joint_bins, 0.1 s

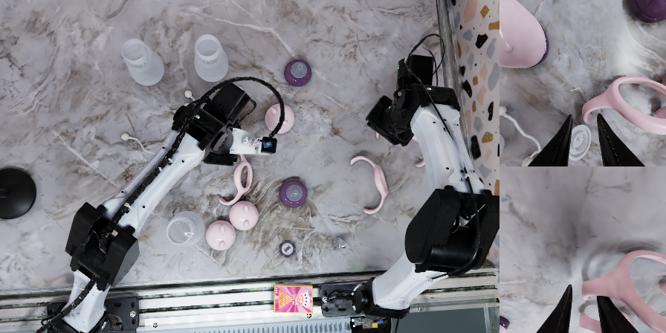R joints -10 120 86 -56 0 31, 385 -374 26, 1 -1 -100, -65 -76 0, 33. L joints -40 135 113 -61 10 60, 360 -23 37, -2 -22 -98, -98 17 -2, 32. Camera 221 -45 943, 10 -2 -99, -6 -100 1

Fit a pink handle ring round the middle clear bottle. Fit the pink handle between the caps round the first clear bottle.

128 128 128 128 128 128 87 128 128 128 128 128 128 86
